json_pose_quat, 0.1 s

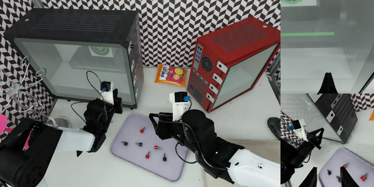R 319 -3 204, 69 64 -33, 42 -73 -55, 39. L 470 169 151, 98 -16 -12, -16 -99 0, 0. Camera 2 -2 725, 62 9 -78, 5 -100 -8
{"right": {"position": [0.319, -0.003, 0.204], "rotation": [0.366, -0.812, -0.054, -0.451], "gripper": 0.039}, "left": {"position": [0.470, 0.169, 0.151], "rotation": [0.054, 0.747, -0.060, 0.660], "gripper": 0.000}}

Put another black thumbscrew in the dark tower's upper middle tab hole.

{"right": {"position": [0.295, -0.016, 0.175], "rotation": [0.286, -0.826, -0.033, -0.484], "gripper": 0.038}, "left": {"position": [0.472, 0.169, 0.151], "rotation": [0.052, 0.747, -0.059, 0.661]}}
